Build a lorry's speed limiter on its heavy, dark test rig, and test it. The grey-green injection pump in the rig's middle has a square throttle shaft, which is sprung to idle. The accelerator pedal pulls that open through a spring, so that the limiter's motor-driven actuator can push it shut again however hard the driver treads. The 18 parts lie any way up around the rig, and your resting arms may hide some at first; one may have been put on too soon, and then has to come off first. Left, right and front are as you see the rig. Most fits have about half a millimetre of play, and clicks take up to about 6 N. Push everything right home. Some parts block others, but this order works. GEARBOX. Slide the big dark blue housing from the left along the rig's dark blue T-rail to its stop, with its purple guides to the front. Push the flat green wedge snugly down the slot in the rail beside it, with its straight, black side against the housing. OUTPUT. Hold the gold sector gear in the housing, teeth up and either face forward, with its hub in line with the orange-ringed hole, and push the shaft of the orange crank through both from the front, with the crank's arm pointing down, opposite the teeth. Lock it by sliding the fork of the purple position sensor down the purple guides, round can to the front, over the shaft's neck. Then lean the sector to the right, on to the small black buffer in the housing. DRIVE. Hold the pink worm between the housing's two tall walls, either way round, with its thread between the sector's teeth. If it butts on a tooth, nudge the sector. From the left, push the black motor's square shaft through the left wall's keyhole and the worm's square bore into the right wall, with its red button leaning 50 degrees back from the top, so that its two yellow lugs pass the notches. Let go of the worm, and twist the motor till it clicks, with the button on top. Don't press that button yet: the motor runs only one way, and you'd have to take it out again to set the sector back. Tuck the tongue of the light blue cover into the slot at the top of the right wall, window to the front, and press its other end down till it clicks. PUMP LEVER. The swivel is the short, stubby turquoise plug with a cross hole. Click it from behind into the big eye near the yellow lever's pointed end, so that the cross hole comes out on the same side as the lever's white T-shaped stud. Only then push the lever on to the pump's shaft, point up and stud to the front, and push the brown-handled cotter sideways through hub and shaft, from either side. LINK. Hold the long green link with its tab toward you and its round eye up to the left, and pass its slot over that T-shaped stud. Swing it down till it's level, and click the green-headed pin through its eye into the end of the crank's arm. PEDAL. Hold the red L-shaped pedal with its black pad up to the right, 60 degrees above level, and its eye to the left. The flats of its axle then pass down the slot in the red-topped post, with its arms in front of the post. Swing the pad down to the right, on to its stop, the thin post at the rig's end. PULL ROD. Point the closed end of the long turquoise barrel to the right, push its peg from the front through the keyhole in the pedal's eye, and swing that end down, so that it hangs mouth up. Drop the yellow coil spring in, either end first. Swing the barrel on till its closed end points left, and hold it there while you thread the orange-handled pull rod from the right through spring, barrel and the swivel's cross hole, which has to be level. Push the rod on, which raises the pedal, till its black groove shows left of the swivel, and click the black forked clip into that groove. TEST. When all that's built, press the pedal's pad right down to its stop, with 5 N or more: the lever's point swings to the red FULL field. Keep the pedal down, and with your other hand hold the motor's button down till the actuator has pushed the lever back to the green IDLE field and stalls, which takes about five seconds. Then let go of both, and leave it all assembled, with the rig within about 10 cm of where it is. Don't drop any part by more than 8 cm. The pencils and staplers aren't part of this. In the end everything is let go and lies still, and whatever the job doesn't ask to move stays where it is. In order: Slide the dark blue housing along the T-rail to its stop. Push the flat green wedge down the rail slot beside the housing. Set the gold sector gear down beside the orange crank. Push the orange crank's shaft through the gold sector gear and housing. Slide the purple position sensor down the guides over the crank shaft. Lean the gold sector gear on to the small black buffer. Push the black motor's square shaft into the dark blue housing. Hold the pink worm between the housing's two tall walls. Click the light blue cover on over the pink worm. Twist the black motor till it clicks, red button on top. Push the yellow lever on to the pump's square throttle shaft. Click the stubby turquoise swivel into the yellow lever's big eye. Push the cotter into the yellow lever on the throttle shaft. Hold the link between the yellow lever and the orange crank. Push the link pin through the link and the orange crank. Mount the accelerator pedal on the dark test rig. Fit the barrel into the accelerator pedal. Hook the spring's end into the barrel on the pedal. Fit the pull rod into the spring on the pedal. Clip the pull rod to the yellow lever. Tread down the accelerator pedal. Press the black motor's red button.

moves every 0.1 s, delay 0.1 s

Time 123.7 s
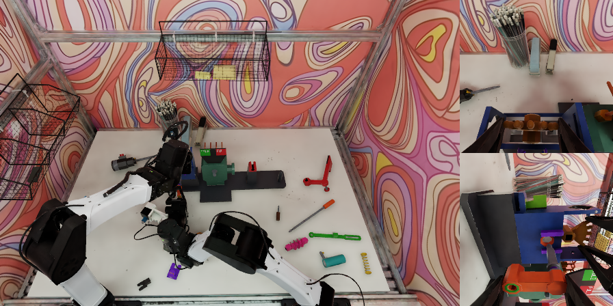C550 R456697370497500600505400500060 L455674393493551586600506505055

R501503501
R501502501
hold
hold
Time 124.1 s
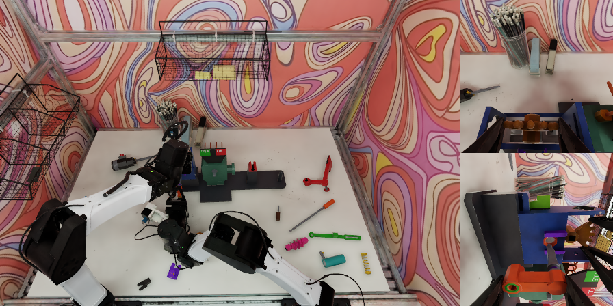C550 R456698370497501600505400501060 L455674393493551586600506505055

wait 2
L500499500501499499490
L500501500
L500502499
L501502499
L501502500
L502501500
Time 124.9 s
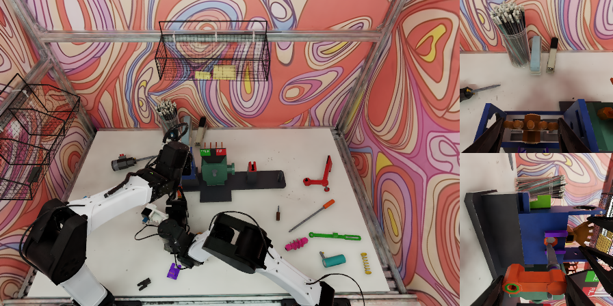C550 R456698370497501600505400501060 L455675393492551586600506505055

L501502500
L502504500
L502505500
L502508500501500498490
